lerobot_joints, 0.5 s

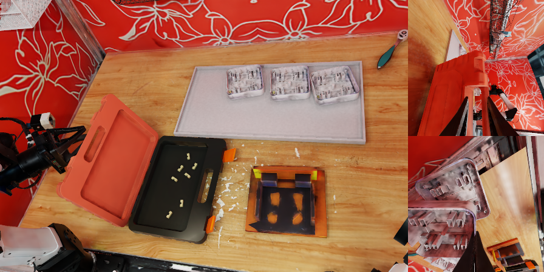R joints -34 89 69 -70 1 85, 218 -455 118, -2 0 -100, -87 50 2, 2. L joints 44 70 36 -44 82 -3, 250 309 195, 70 -71 -13, -1 -19 98, 32. Camera -92 -191 705, 53 32 -79, 19 -95 -26
{"right_j1.pos": -33.5, "right_j2.pos": 89.4, "right_j3.pos": 69.1, "right_j4.pos": -70.4, "right_j5.pos": 0.6, "right_j6.pos": 85.0, "right_grip.pos": 2, "left_j1.pos": 43.9, "left_j2.pos": 69.7, "left_j3.pos": 35.9, "left_j4.pos": -44.2, "left_j5.pos": 82.0, "left_j6.pos": -3.5, "left_grip.pos": 34}

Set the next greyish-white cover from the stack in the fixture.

{"right_j1.pos": -25.6, "right_j2.pos": 78.6, "right_j3.pos": 61.4, "right_j4.pos": -71.7, "right_j5.pos": 0.3, "right_j6.pos": 26.0, "right_grip.pos": 0, "left_j1.pos": 43.9, "left_j2.pos": 69.7, "left_j3.pos": 35.9, "left_j4.pos": -44.2, "left_j5.pos": 82.0, "left_j6.pos": -3.5, "left_grip.pos": 35}
